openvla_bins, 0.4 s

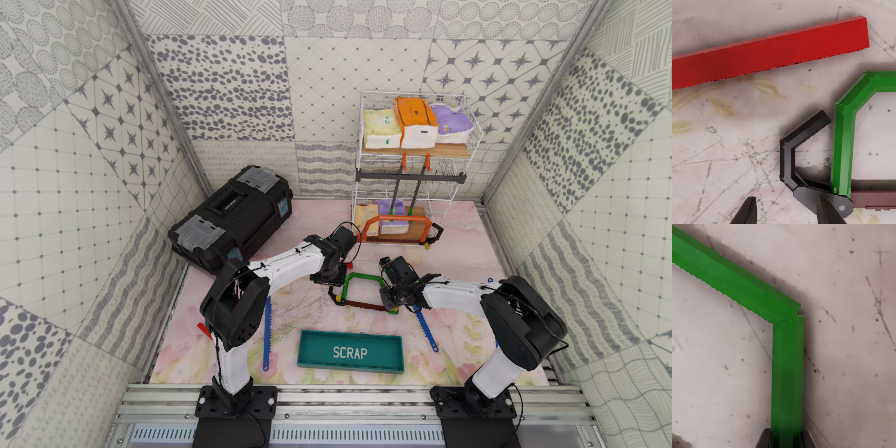R 173 232 942, -16 27 95, 94 -26 23, 15. L -18 173 909, 4 42 91, 99 13 -10, 35. Camera 894, 1 -63 -78

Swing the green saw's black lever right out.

128 128 128 128 128 128 0 128 132 133 128 128 128 94
